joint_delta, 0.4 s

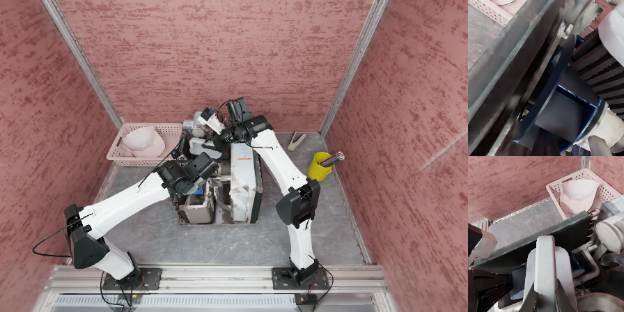R joints 29 116 129 -59 -42 -19, 385 37 313, 13 82 -55, 92 -30 -24, 15. L joints -51 92 89 -63 -34 -78, 300 80 227, 64 9 -77, 46 -85 27, 0. Camera -121 -68 885, 62 0 -79, 0 -100 0

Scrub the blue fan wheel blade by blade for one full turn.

R516526534488511509485 L505511496512493497500
